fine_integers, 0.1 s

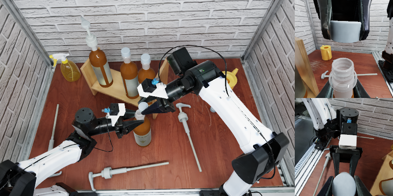R 257 2 330, -22 86 -47, 96 27 4, 31. L 256 22 252, 19 -98 1, -98 -19 0, 29. Camera -49 -22 892, 52 2 -86, -2 -100 -3
25706,159,32967,-12829,-17470,-8226,3117,25609,2213,25156,13460,-11091,13556,2882

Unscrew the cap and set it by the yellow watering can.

25501,-136,33338,-12713,-17000,-7716,0,24846,1928,24768,13318,-11288,13198,0
